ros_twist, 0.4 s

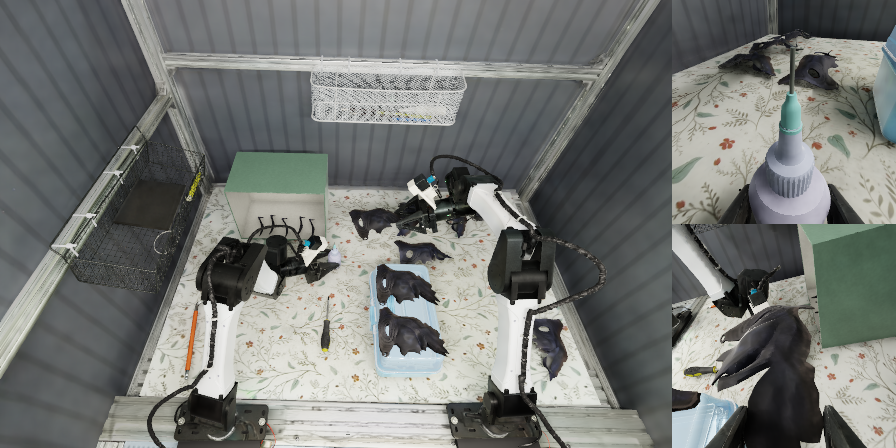R 453 -127 190, -1 95 -31, 97 -6 -23, 46. L 422 59 35, 33 -92 -20, -94 -33 -1, 43. Camera -114 58 877, 62 -1 -78, -1 -100 1

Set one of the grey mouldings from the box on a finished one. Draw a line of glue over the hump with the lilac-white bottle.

right_twist: {linear: {x: 0.000, y: 0.000, z: 0.000}, angular: {x: 0.00, y: 0.00, z: 0.00}}
right_gripper: {position: 0.041}
left_twist: {linear: {x: 0.000, y: 0.001, z: -0.001}, angular: {x: 0.00, y: 0.01, z: 0.01}}
left_gripper: {position: 0.065}
